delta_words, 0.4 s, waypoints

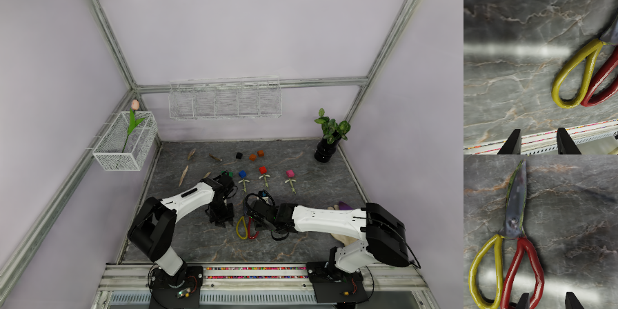R 98 803 326, -16 89 43, 98 10 16, 31. L -45 812 309, 28 93 -23, 96 -24 16, 31. Camera 880, -3 75 66, 100 4 0

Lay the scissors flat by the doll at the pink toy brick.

R left 14 down 27 near 12 tipaway 3 cw 6 tipleft 2 open 1 L right 0 tipaway 0
